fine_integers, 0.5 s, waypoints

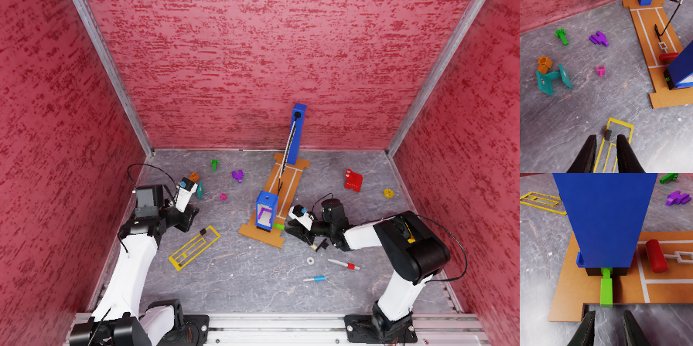R 316 -60 45, 30 81 -50, 93 -36 -1, 24. L 307 270 183, 65 -36 -66, -48 -88 0, 18. Camera -127 61 893, 64 -1 -77, 0 -100 1
31587,-6042,4535,-19142,-13037,-10885,2353,30725,27040,18258,26075,-6654,11692,1831

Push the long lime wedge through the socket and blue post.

31166,-6383,4631,-19064,-13096,-10883,2351,30757,27005,18284,26109,-6609,11761,1874
